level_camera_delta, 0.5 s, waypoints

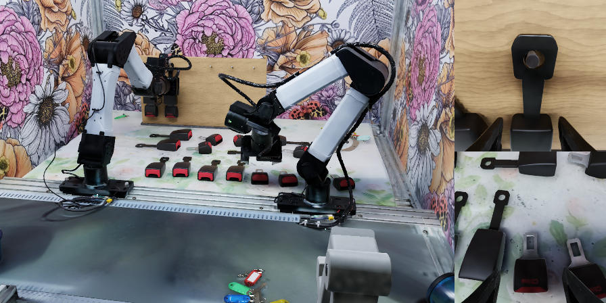R 96 529 1220, 3 79 62, 100 1 -5, 67. L -220 424 1698, 14 21 97, 99 0 -15, 59. Camera 595, 0 38 93, 100 0 0

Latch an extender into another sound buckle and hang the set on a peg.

R500500500500500500501 L487517393462500506501
